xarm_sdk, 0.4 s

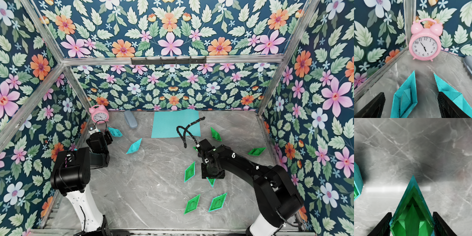R 266 -156 63, 9 -3 -100, 0 -100 3, 53. L 487 458 95, 81 49 -32, 52 -86 1, 73. Camera -85 -24 910, 65 4 -76, 2 -100 -3
right.set_servo_cartesian([266.2, -156.2, 62.8, 178.4, -5.2, 0.2])
right.set_gripper_position(483)
left.set_servo_cartesian([486.5, 458.0, 95.0, 178.9, -71.4, 32.1])
left.set_gripper_position(670)

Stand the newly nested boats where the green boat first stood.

right.set_servo_cartesian([271.5, -153.2, 40.7, 179.9, -5.7, 0.1])
right.set_gripper_position(470)
left.set_servo_cartesian([488.9, 471.4, 82.9, 180.4, -69.6, 33.1])
left.set_gripper_position(673)
